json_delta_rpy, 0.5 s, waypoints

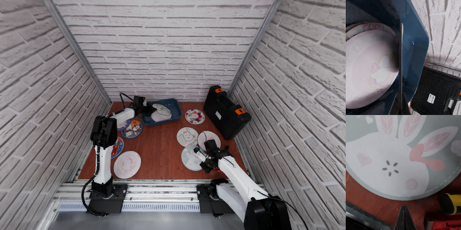R 141 -273 39, 7 6 -100, 65 -76 -1, 0. L 566 87 109, 53 -63 -57, 37 -43 82, 2. Camera -51 -56 804, 63 -1 -78, 1 -100 1

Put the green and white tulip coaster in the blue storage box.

{"right": {"position": {"x": -0.6, "y": -0.3, "z": -0.4}, "rotation": {"roll": -0.3, "pitch": 0.1, "yaw": 0.1}}, "left": {"position": {"x": -1.4, "y": 1.1, "z": -4.3}, "rotation": {"roll": 1.4, "pitch": 1.5, "yaw": 0.0}, "grip": 0.27}}
